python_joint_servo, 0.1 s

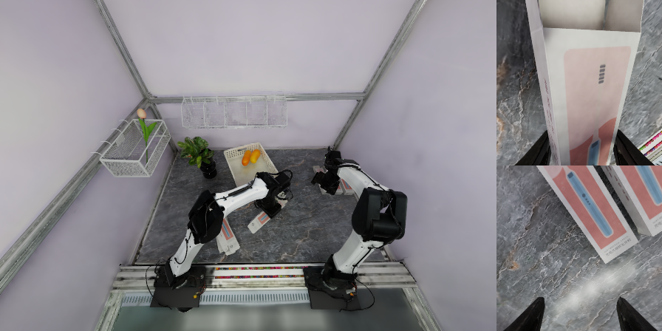R joints -7 107 81 -53 2 29, 387 -358 84, 19 -6 -98, -58 -81 -7, 72. L joints -55 128 112 -70 5 -5, 250 -71 78, -7 -12 -99, -76 -64 13, 54. Camera -47 22 791, 64 1 -77, 1 -100 0
right.servo_j([-0.114, 1.862, 1.417, -0.931, 0.042, 0.500])
right.gripper.move(0.072)
left.servo_j([-0.953, 2.241, 1.962, -1.225, 0.093, -0.081])
left.gripper.move(0.054)

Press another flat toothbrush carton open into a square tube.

right.servo_j([-0.090, 1.809, 1.368, -0.925, 0.061, 0.643])
left.servo_j([-0.961, 2.386, 2.093, -1.266, 0.107, 0.098])
left.gripper.move(0.053)
